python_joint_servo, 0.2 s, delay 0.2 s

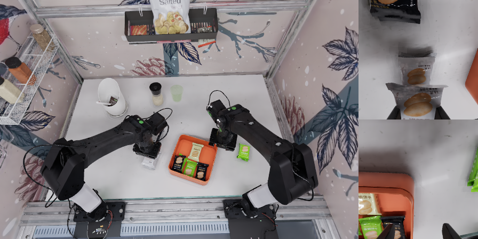R joints 24 87 65 -68 1 42, 234 -202 99, -1 -1 -100, -31 -95 1, 53. L joints -44 97 69 -62 0 -25, 215 103 76, -1 0 -100, -31 -95 0, 37. Camera -91 -34 866, 52 1 -85, -2 -100 -2
right.servo_j([0.412, 1.526, 1.140, -1.183, 0.013, 0.730])
right.gripper.move(0.053)
left.servo_j([-0.762, 1.686, 1.201, -1.079, -0.002, -0.441])
left.gripper.move(0.037)

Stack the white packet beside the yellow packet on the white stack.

right.servo_j([0.718, 1.501, 1.131, -1.149, 0.087, 1.096])
right.gripper.move(0.046)
left.servo_j([-0.757, 1.725, 1.154, -0.985, 0.004, -0.425])
left.gripper.move(0.034)
